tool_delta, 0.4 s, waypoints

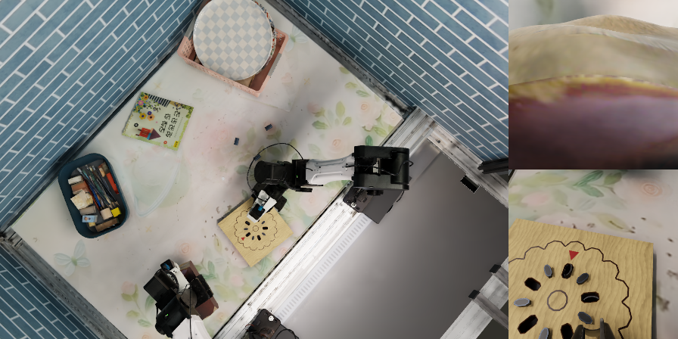R -2 1224 -17, -53 56 -64, -78 -2 62, 11. L -184 1185 -246, 0 100 -1, 83 0 55, 74. Camera 1283, 0 100 9, 100 0 0

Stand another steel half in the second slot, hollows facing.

R508500505503505497497 L500500500500500500460
